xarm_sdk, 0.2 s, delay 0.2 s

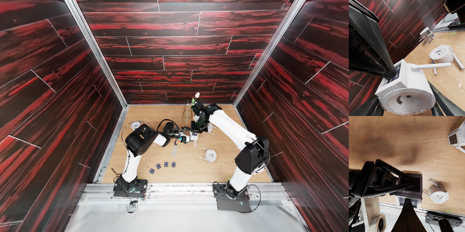R 304 -89 176, 3 19 -98, 2 -98 -19, 0. L 311 -84 127, 0 -100 -4, -71 3 -70, 72. Camera -58 26 795, 63 4 -78, 5 -100 -1
right.set_servo_cartesian([304.2, -88.6, 175.8, -169.2, -2.1, 0.7])
right.set_gripper_position(0)
left.set_servo_cartesian([311.1, -83.6, 127.2, -93.1, -45.6, -177.9])
left.set_gripper_position(650)

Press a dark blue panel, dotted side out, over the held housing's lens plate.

right.set_servo_cartesian([291.3, -90.8, 190.8, -177.3, -7.7, -0.7])
left.set_servo_cartesian([313.8, -83.6, 130.7, -91.6, -44.1, -178.5])
left.set_gripper_position(281)
